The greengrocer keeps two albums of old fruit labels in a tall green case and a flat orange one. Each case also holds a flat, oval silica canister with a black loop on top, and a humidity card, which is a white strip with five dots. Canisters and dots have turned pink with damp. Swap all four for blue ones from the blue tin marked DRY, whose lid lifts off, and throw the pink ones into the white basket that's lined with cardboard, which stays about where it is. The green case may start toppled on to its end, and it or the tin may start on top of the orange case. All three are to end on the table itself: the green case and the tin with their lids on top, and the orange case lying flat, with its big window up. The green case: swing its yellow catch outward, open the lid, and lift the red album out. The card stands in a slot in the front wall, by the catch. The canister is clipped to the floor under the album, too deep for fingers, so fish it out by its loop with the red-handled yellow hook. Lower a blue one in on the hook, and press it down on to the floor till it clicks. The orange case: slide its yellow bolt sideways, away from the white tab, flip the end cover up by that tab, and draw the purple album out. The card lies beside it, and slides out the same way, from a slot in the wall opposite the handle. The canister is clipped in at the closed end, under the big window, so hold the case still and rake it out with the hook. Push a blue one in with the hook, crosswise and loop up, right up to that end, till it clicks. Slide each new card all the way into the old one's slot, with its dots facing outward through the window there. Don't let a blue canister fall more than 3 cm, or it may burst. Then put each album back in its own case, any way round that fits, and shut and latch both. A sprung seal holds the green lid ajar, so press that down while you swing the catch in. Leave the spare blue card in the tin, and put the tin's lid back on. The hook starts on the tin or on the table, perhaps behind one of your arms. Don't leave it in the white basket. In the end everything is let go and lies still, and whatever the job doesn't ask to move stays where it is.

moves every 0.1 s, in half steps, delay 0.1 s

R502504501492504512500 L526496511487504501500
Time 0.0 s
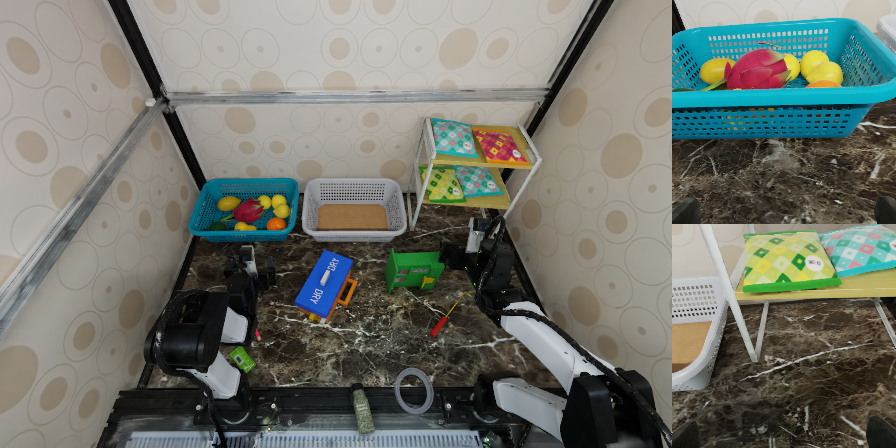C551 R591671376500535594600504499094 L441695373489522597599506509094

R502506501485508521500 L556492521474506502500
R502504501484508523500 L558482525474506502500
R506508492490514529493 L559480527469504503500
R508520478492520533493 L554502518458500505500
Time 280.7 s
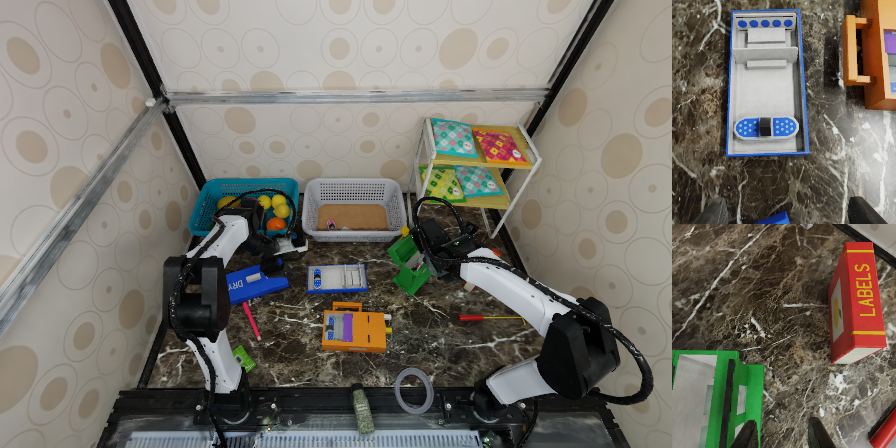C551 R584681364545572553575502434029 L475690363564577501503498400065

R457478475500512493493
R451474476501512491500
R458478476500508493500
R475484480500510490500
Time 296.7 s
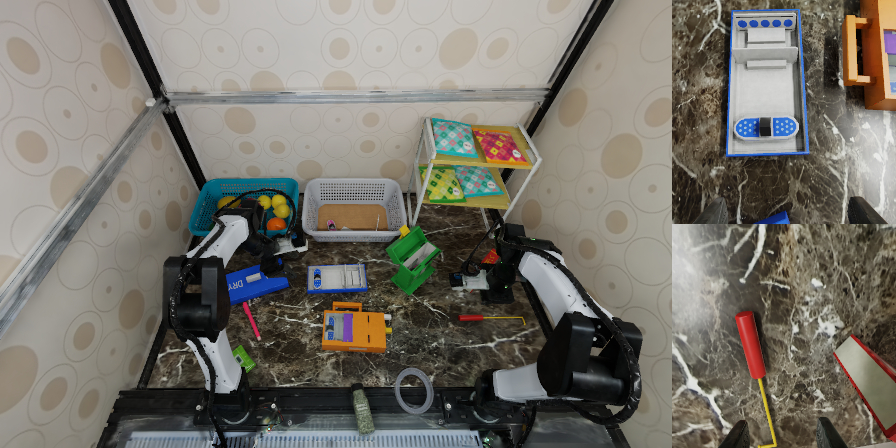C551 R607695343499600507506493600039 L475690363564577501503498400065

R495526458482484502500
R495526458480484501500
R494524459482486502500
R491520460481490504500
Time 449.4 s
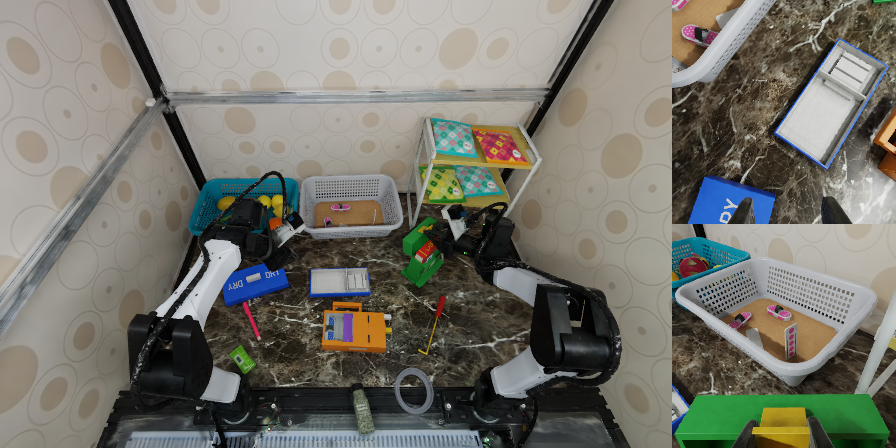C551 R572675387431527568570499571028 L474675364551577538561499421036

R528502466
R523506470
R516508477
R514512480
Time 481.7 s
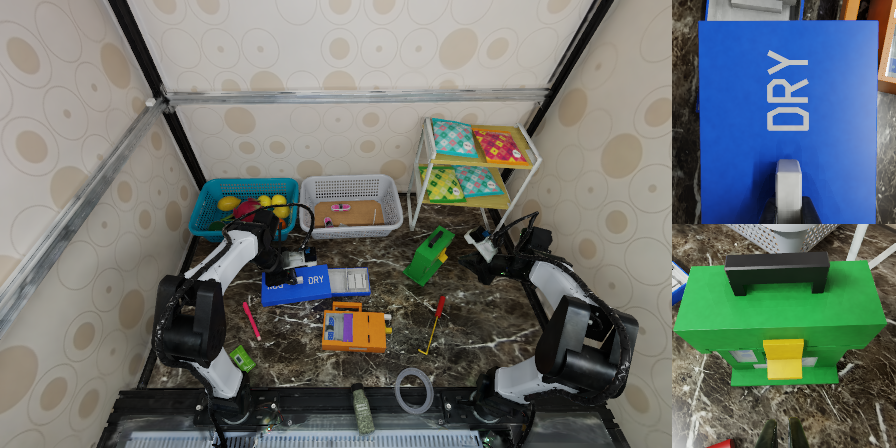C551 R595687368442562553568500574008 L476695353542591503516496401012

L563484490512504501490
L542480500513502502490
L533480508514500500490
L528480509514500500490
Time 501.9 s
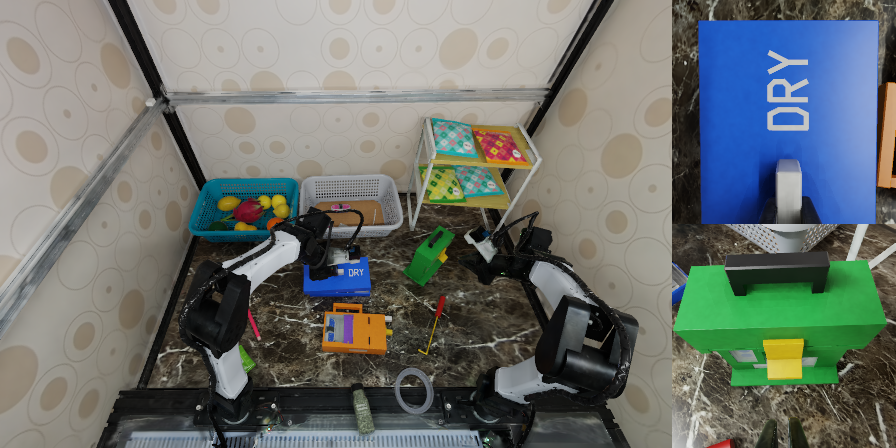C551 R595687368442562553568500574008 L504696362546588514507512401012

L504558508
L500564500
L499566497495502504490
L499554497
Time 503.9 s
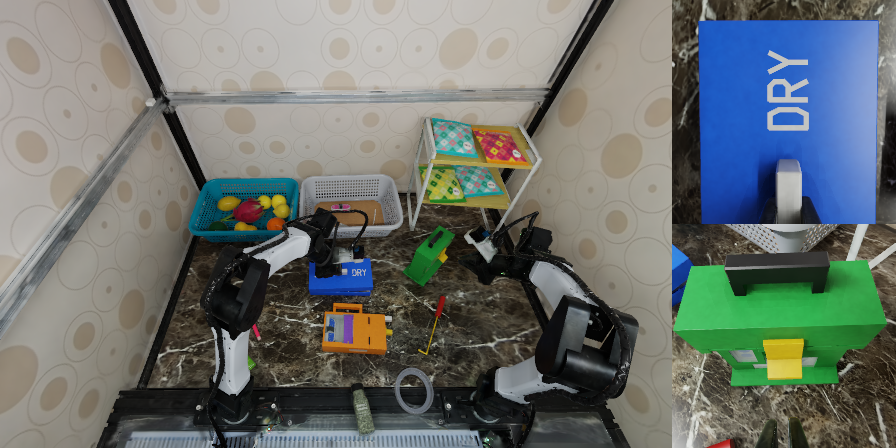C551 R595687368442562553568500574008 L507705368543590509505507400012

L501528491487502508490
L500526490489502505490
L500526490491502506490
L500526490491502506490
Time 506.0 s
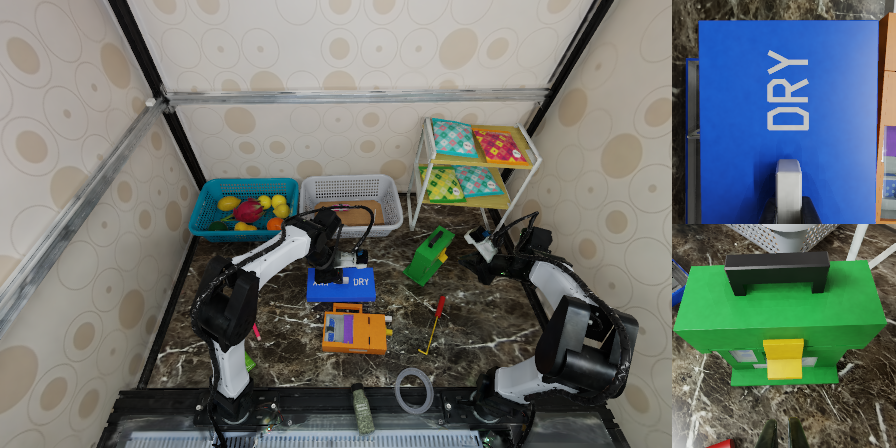C551 R595687368442562553568500574008 L507696354541591498503496400012

L502480472511498498490
L501474484512496496490
L499476487512496496490
L497480486511496498490
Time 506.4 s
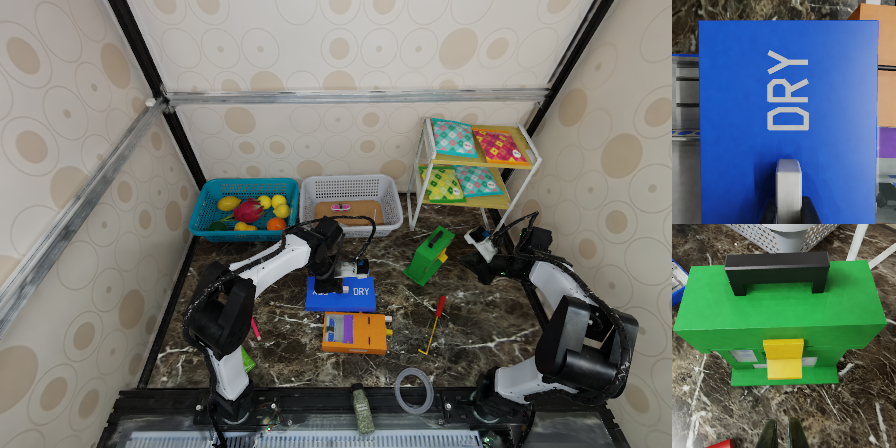C551 R595687368442562553568500574008 L508698348540592497503496400012

L497482483511498498490
L499480484511498498490
L498478489511498498490
L498476496511496498490
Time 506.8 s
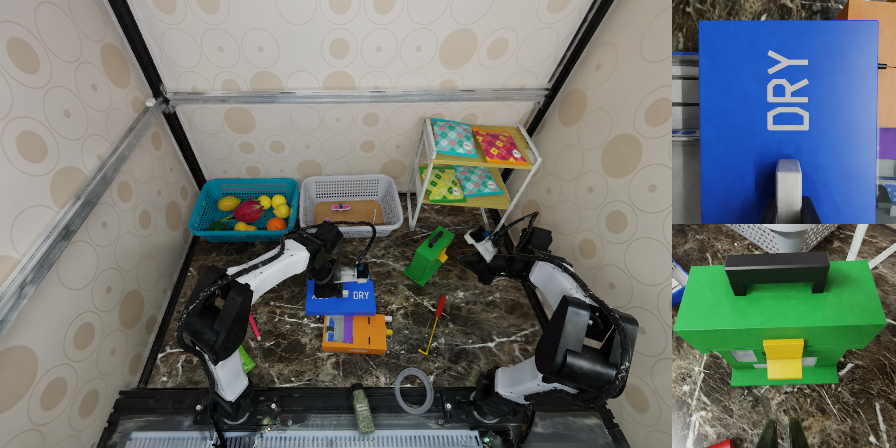C551 R595687368442562553568500574008 L507699346540592498503496400012

L497476501509496497490
L497476501508496498490
L498476499508498498490
L497476501508498498490
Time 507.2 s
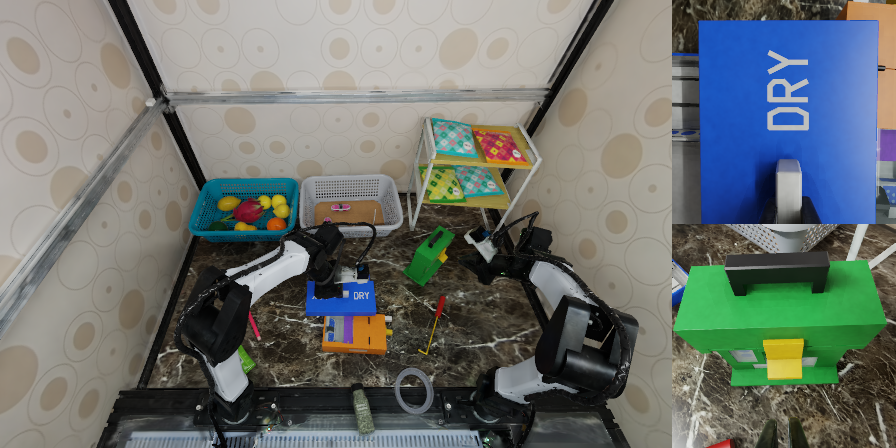C551 R595687368442562553568500574008 L508698346540592499503497400012

L498480499508498498490
L498488499
hold
hold
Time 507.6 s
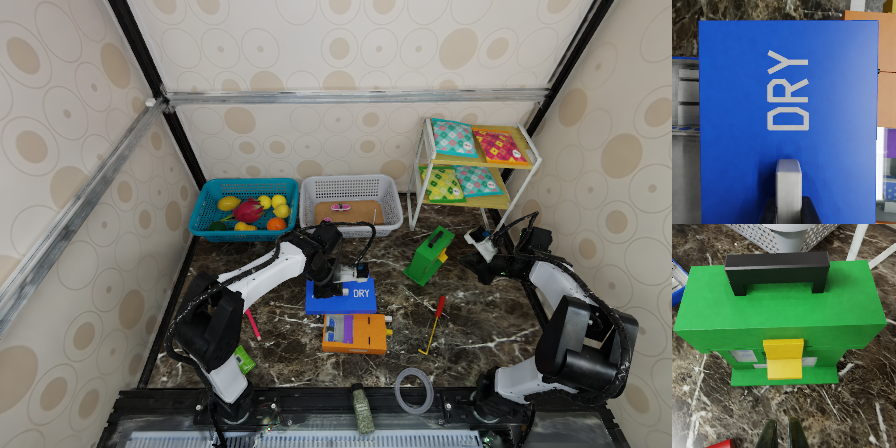C551 R595687368442562553568500574008 L507695345541591503504501400012

hold
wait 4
L497504529504502498490
L495506560509504494490
L496508565512504494490
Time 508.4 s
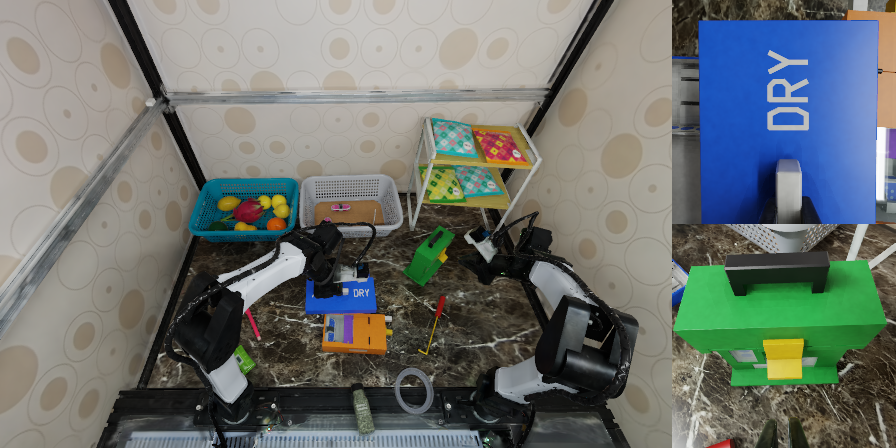C551 R595687368442562553568500574008 L507695346541591504504502400012

L499506587514504490490
L503500594518508488490
L509494586518508488490
L508506566514508490490
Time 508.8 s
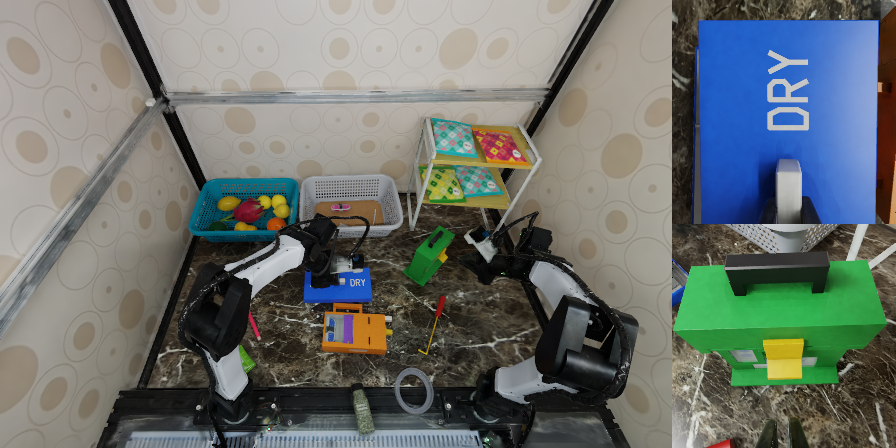C551 R595687368442562553568500574008 L505698357542590509504507400012

L509518543508508491490
L511526530506506492490
L508532523503504492490
L507534515502504494490
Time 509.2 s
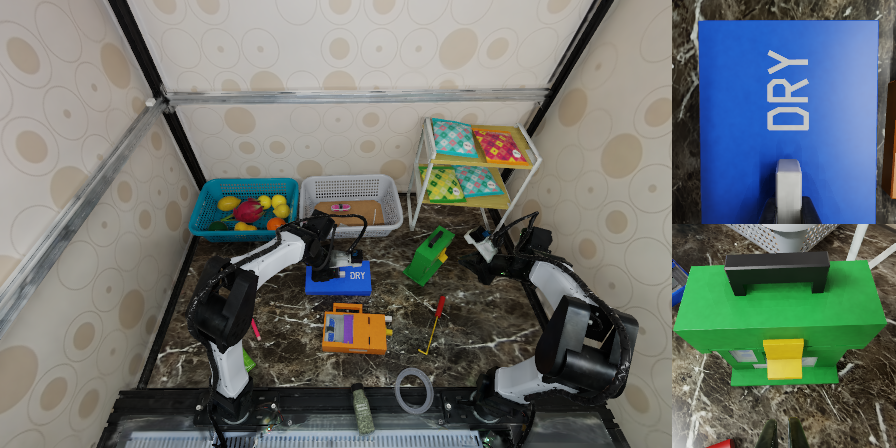C551 R595687368442562553568500574008 L506700363544589512503512401012

L504538508499504494490
L503530507498504496490
L503520507
L503510509
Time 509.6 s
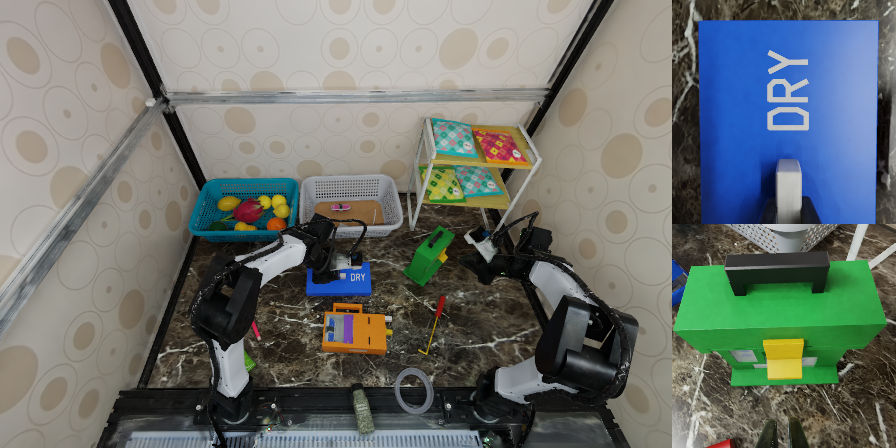C551 R595687368442562553568500574008 L506704363544589513502513401012

L503510507
L508510510
L511508512
L516502516
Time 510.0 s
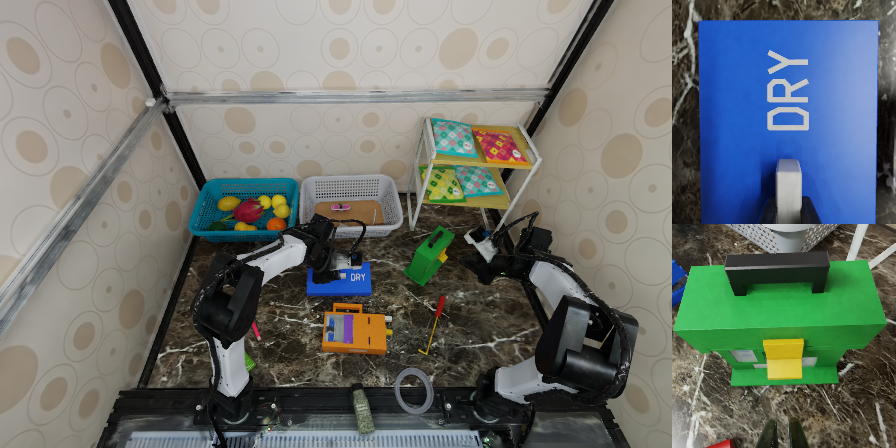C551 R595687368442562553568500574008 L506706364545589512502512401012

L520492521
L516490519
L514490512
L510496507496500499490
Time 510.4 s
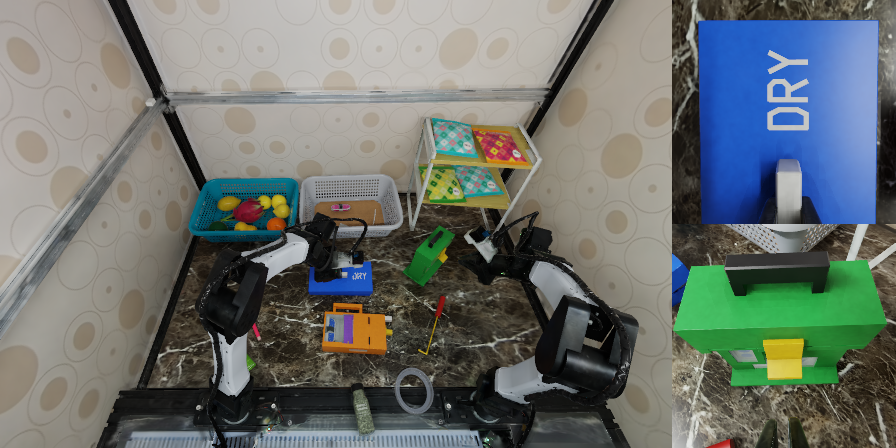C551 R595687368442562553568500574008 L507706366545588512502512401012

L510500507492500502490
L509504508488500504490
L508506506485502504490
L506510502484502506490
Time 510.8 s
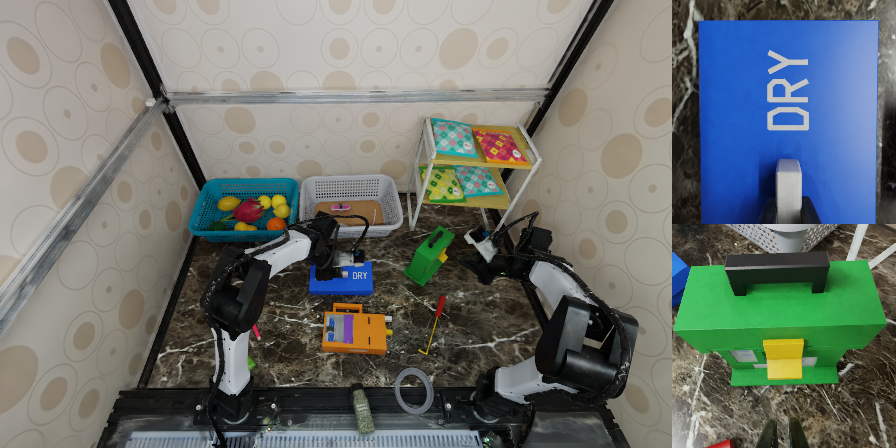C551 R595687368442562553568500574008 L508707367544589508502509400012

L504512501484502506490
L504512498487502505490
L502508497491502503490
L502506497
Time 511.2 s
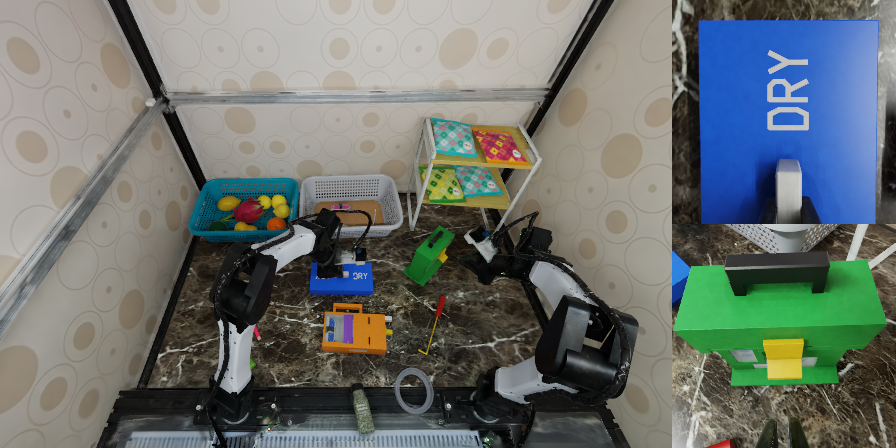C551 R595687368442562553568500574008 L508708367541591503501503400012

L501506496
L501504496
L501506496
L501506496
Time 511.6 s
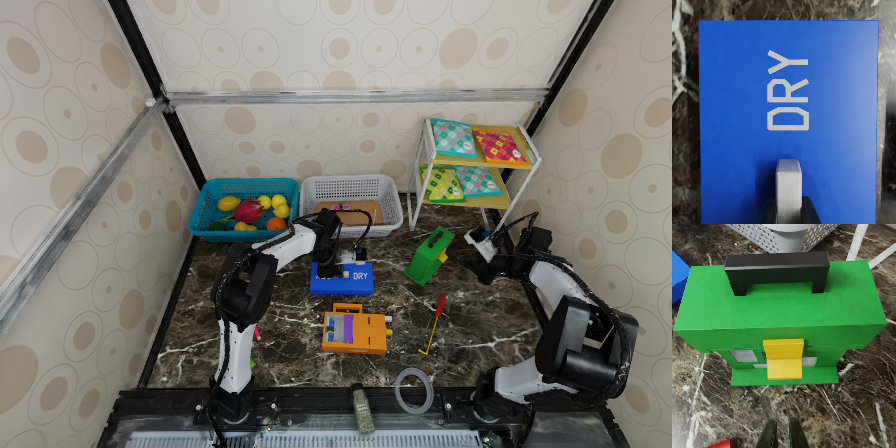C551 R595687368442562553568500574008 L508708367541591502501502400012

L501504496
L501504496
L501504496
L499504494
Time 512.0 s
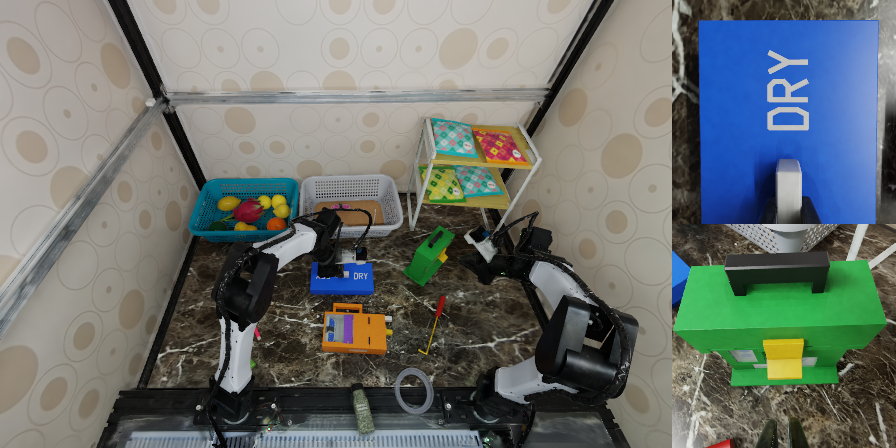C551 R595687368442562553568500574008 L509709367541591501501501400012

L498504496
L498504496
L498504496
L498504496
L498504496
L498504496
L498504496
L498504496
L498504496
L498502496
L498502496
L498502496
L498502499
L498502499
L498502499
L499502497500498500523
L499502497500498500523
L498502499500498500519
L501496506
L501494506
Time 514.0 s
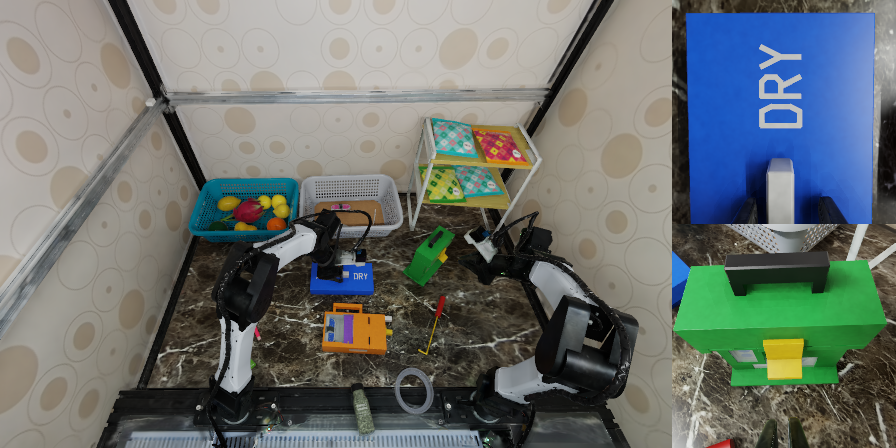C551 R595687368442562553568500574008 L508710366541591500500500400034

L502494504
L491472506
L479450505
L472428502
L465406505
L476410510507500497500
L489424509511502495500
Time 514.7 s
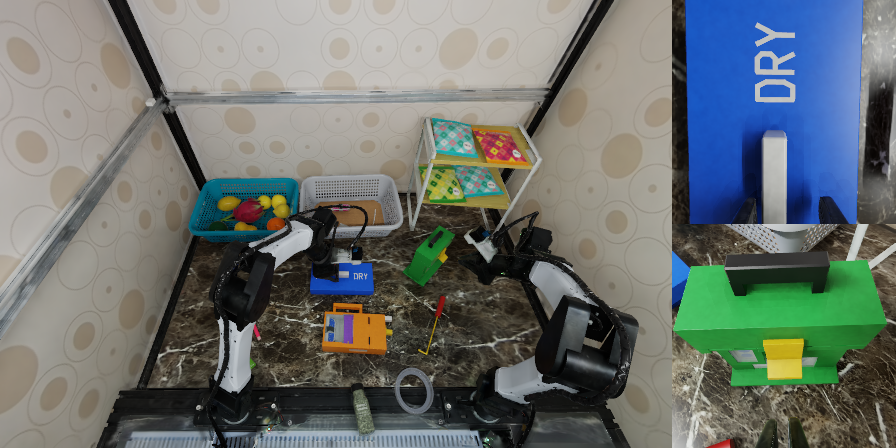C551 R595687368442562553568500574008 L504706366539592497502496400034

L496446502508502496500
L497460501507502497500
L501462503508502496500
L501460506508500496500
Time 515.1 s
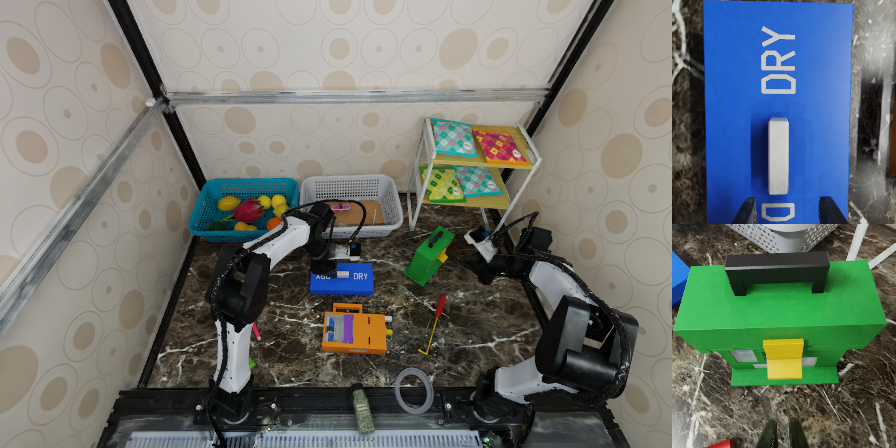C551 R595687368442562553568500574008 L503703366539592497501497400034

L502462508508500496500
L502470508508500496500
L501484506
hold
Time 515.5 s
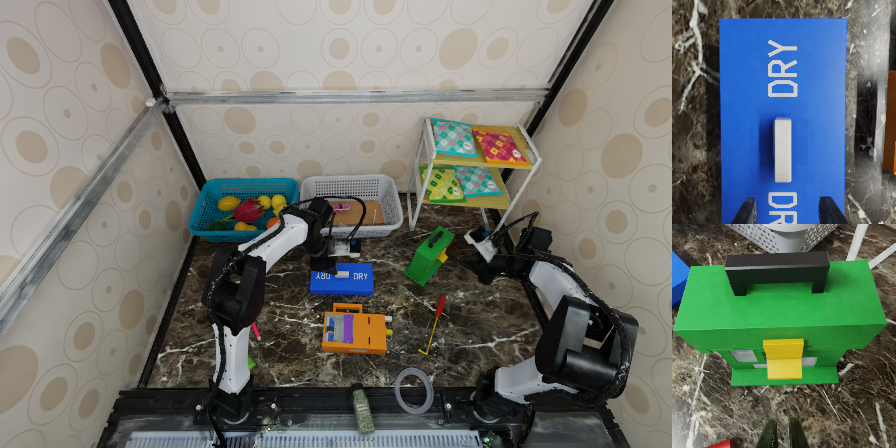C551 R595687368442562553568500574008 L503698367541591501501500400034

L499506502
L499506502
L499506502
L500506500
L502506501
L502506501
L500506500
L502506501
L502506501
L500506500
L501506498
L501506498
L499506497
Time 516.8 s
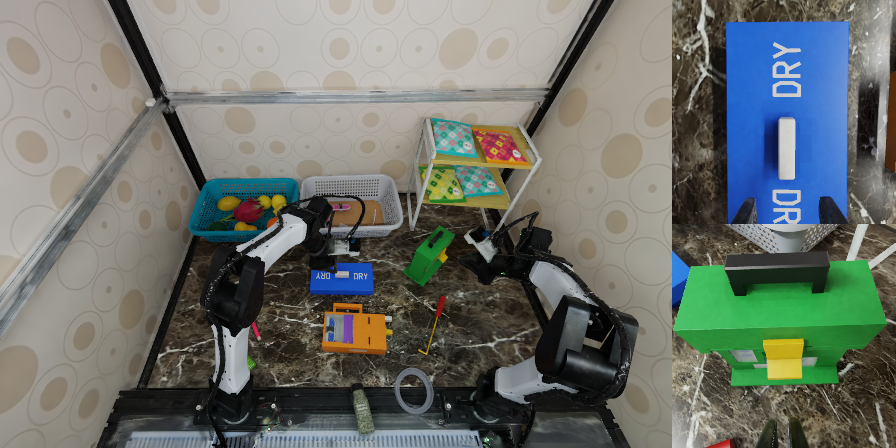C551 R595687368442562553568500574008 L503697367541591502501501400034

L499506497
L499506497
L501476513496500502505
L502446526494500501505
L506422548496500502508
L503412556497498501506
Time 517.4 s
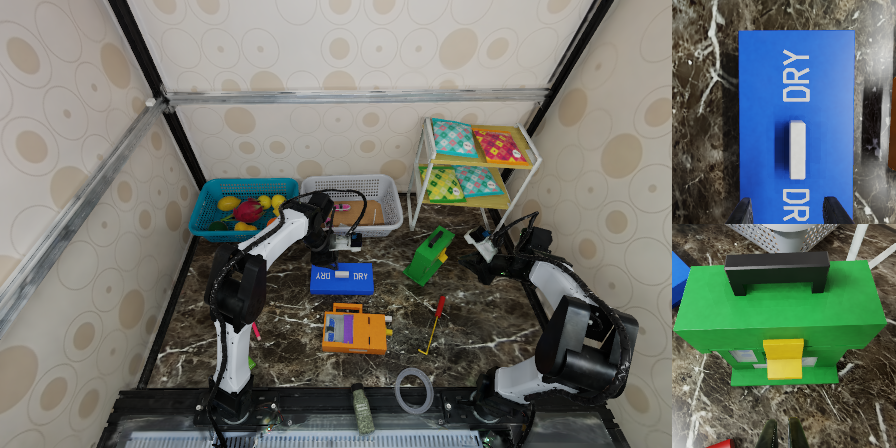C551 R595687368442562553568500574008 L505693371542591502501502400039

L502444557493496503507
L501478554488496504500
L499506536484496506500
L501524534481496506500
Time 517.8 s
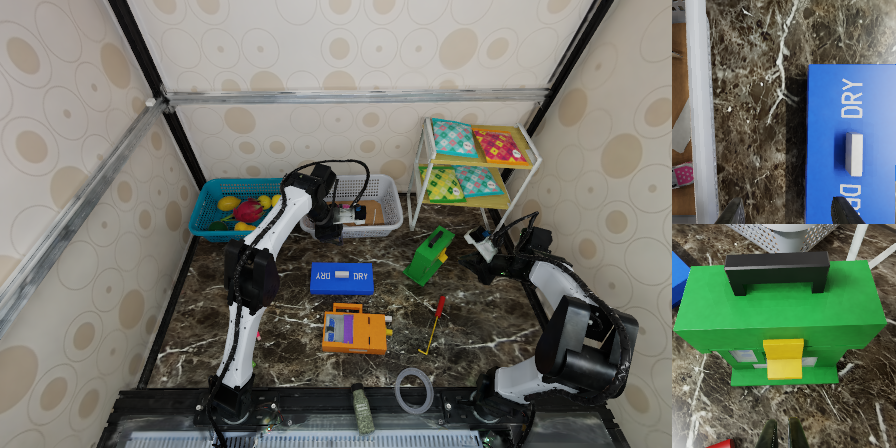C551 R595687368442562553568500574008 L508682385544590507503506400047

L501526530481496506500
L502524528492492502500
L491522499489492502500
L487510484486494503500
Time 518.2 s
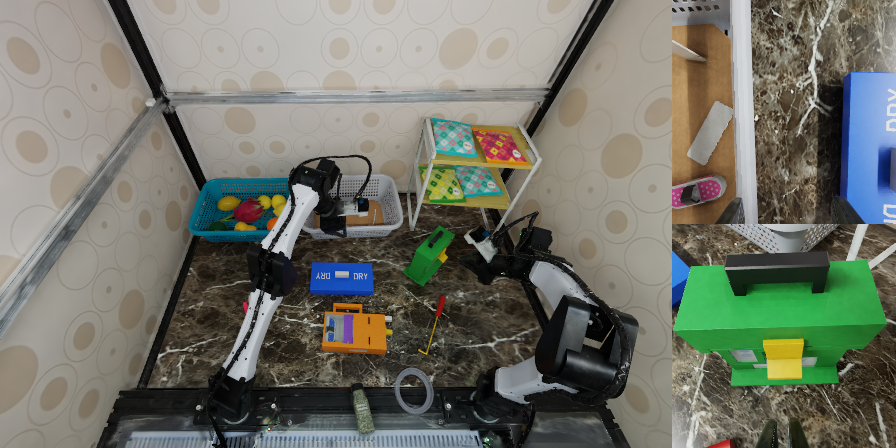C551 R595687368442562553568500574008 L510686394543590506504505400047

L491496489492496502500
L493494493
L493494495
L495496497
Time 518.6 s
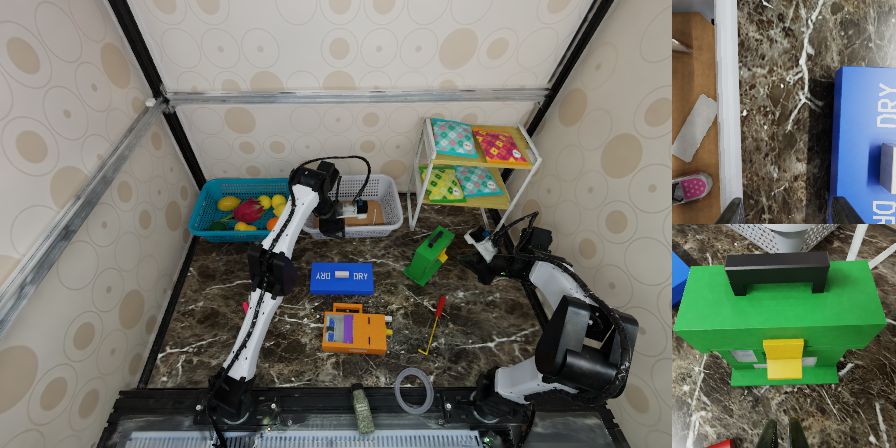C551 R595687368442562553568500574008 L509687393542590503505501400047

L497496498
L497496498
hold
hold
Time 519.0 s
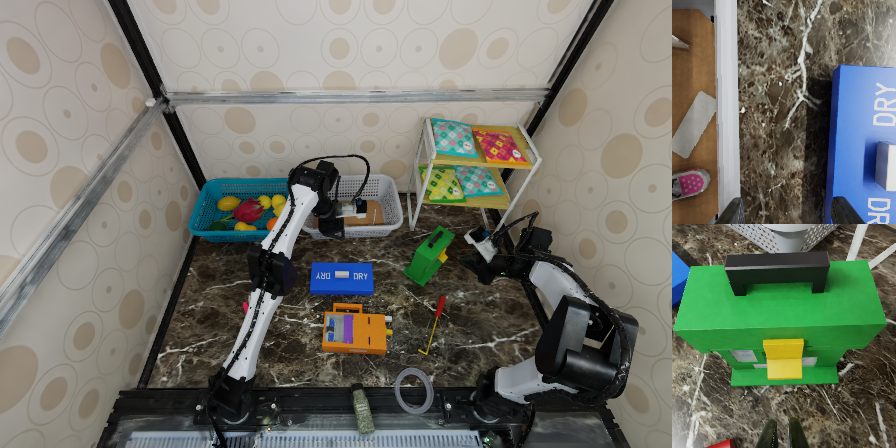C551 R595687368442562553568500574008 L509687392542591503506500400047

hold
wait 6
L498494510499502484500
L498494510500500486500
L498496510501500488500
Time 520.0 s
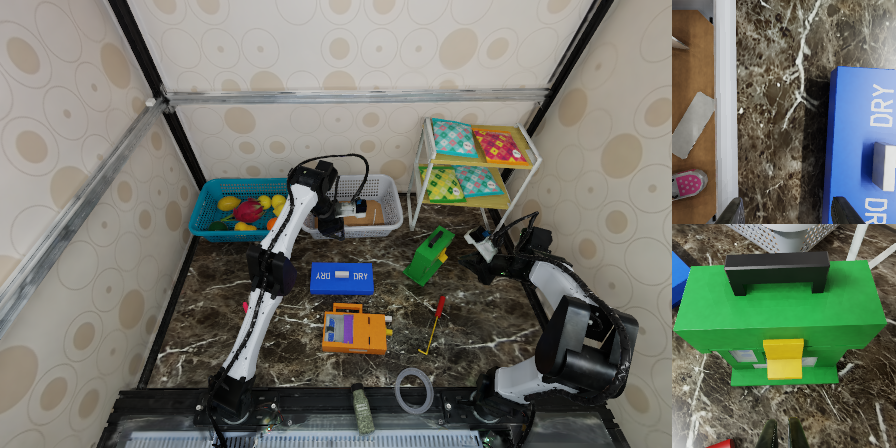C551 R595687368442562553568500574008 L508686392544590502507499400047

L503500507502502494500
L512502501502504497500
L510506500
L510508500
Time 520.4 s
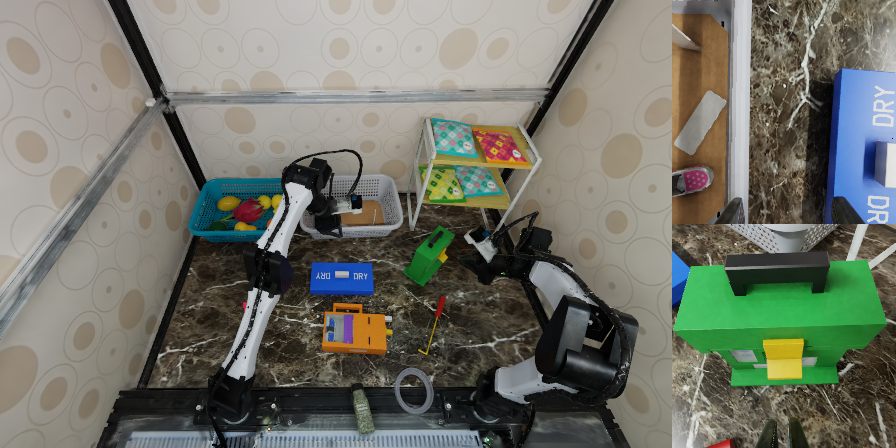C551 R595687368442562553568500574008 L507685393547588503508499400047

L506510499
L504508498
hold
L501498496
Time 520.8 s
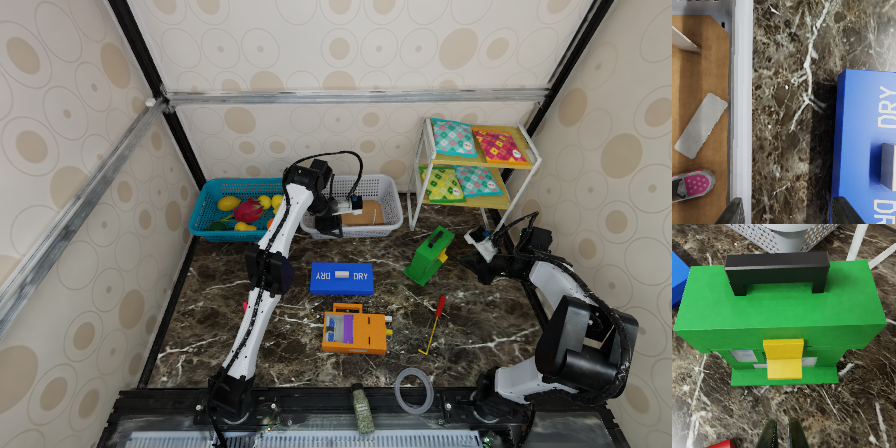C551 R595687368442562553568500574008 L507686394548588503507499400047

L500498493
L500500493
hold
hold
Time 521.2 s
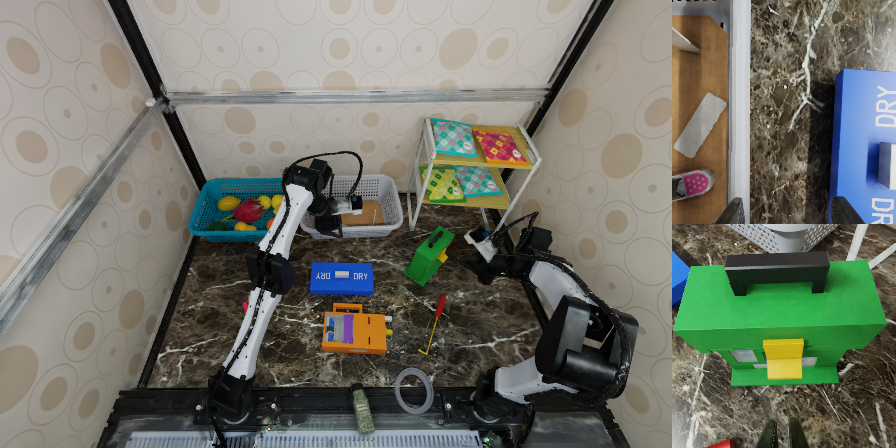C551 R595687368442562553568500574008 L507686394548588503507499400047

hold
hold
hold
hold
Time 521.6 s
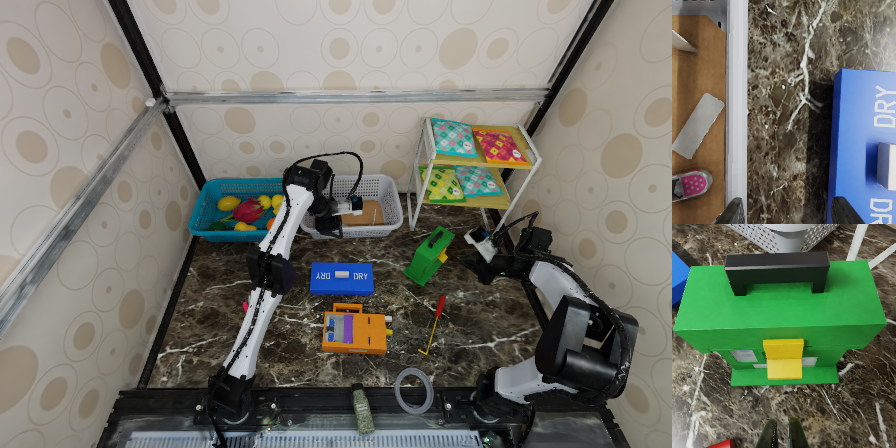C551 R595687368442562553568500574008 L507686393548588502507499400047

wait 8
L499498504499500497500
L501496513500500490500
L498490523501498481500
L499472533506498470500
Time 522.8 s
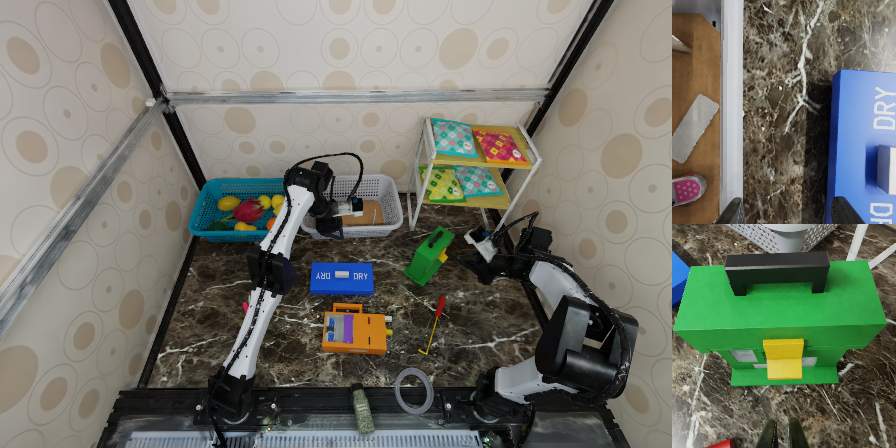C551 R595687368442562553568500574008 L508688393549587500507496400047

L493456541512496462500
L484456540512496457500
L484464533511498459500
L486482513504502466500
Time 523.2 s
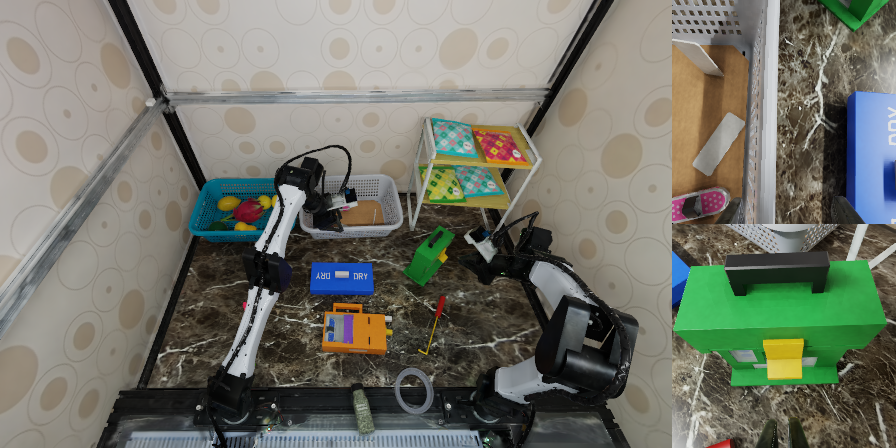C551 R595687368442562553568500574008 L507684399562578505509500400047

L491492499500502476500
L498490496503502482500
L501488496505500486500
L497490498505498489500
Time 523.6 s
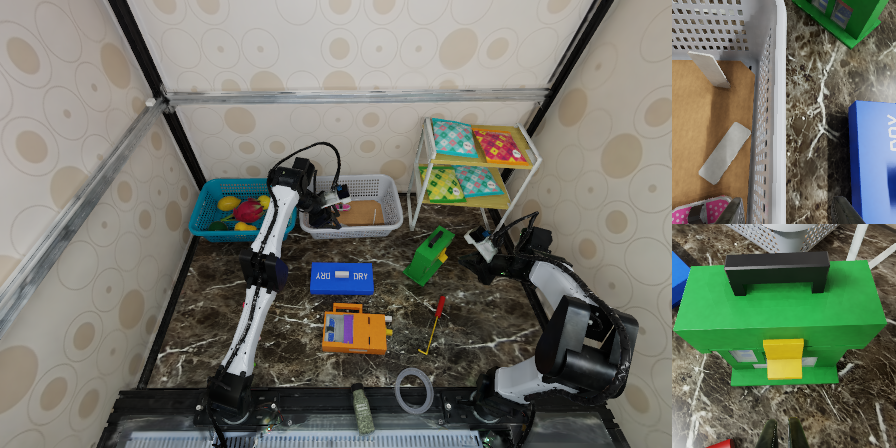C551 R595687368442562553568500574008 L507683400570572504507498400047

L494494498506498492500
L493494500505496493500
L493496500506496495500
L493498500505496496500
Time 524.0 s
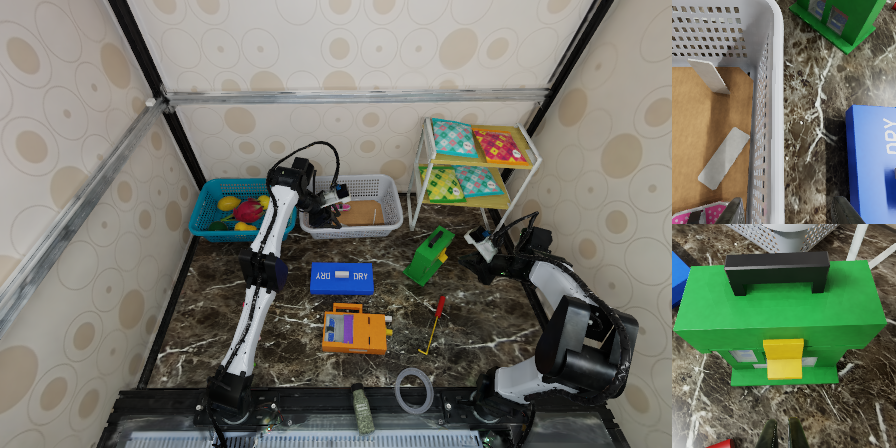C551 R595687368442562553568500574008 L507682400571570503506498400047

L497498498505496496500
L499500497504496498500
L502500497504496498500
L501500496504496498500
L502500497504496498500
L499500497504496498500
L501500496504496498500
L501500496504496498500
L499500497504496498500
L501500496504496498500
L499500497504496498500
L499500497504496498500
L499500497504496498500
L499500497504496498500
L499500497504496498500
L499500497504496498500
L499500497504496498500
L499500497504496498500
L499500497504496498500
L501498503500500500500
L501500506
L502502511
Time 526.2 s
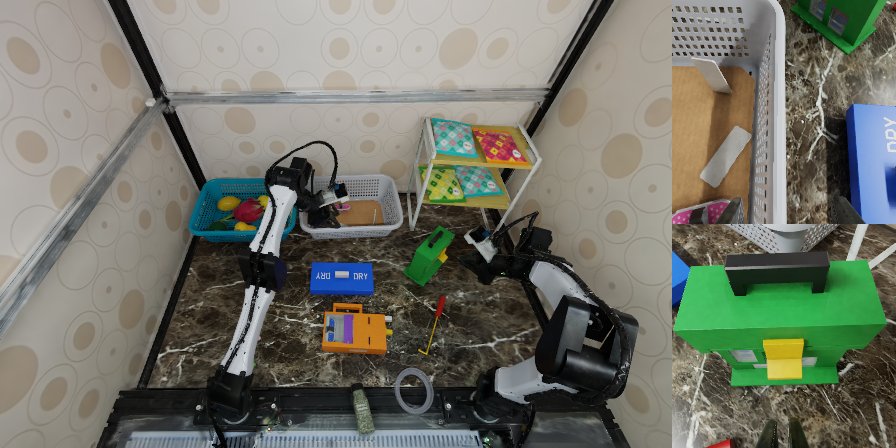C551 R595687368442562553568500574008 L506683401572569503507498400047

L503498514503498499500
L501482516508498498500
L501468516515498496500
L500474510512498496500
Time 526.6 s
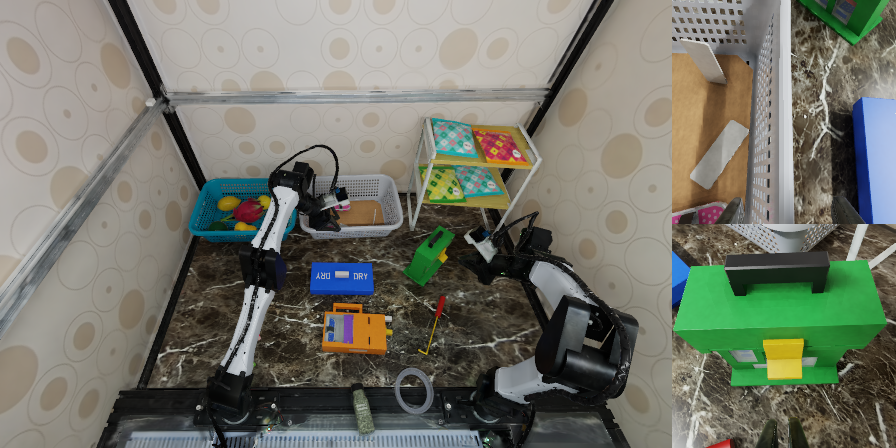C551 R595687368442562553568500574008 L506688402571570501507495400047

L501482503509498497500
L497508493
L496534485492496502500
L496530485494496501500
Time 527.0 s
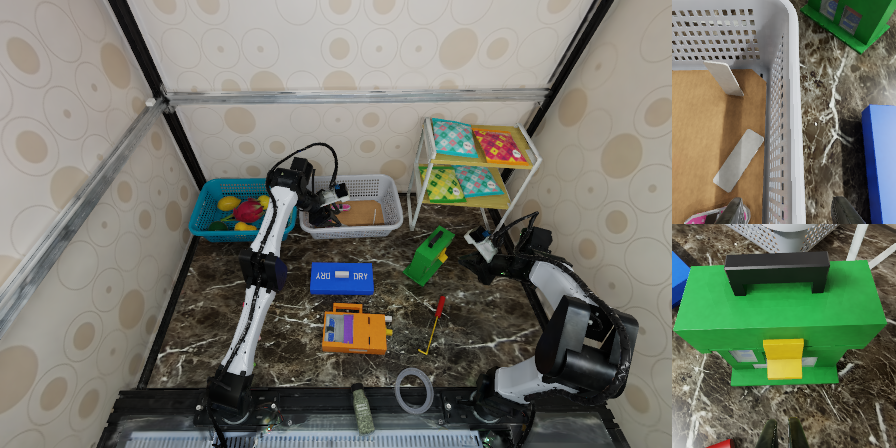C551 R595687368442562553568500574008 L507685403572569505507501400047

L495518487
L495508489
L497506491504496498500
L497506493505496496500
